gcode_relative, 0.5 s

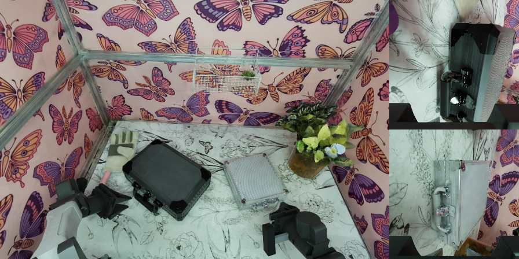R 241 -270 98, 79 25 -57, 54 17 82, 36. L 231 300 92, 62 -43 -66, 56 -34 75, 35. Camera -82 47 822, 69 3 -72, 5 -100 2

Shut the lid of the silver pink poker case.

T1 G91 G1 X-0.2 Y0.1 Z0.1 A0.1 B-0.2 C0.0 S36.0
T2 G91 G1 X0.3 Y0.6 Z0.1 A-0.2 B-0.3 C-0.3 S35.6
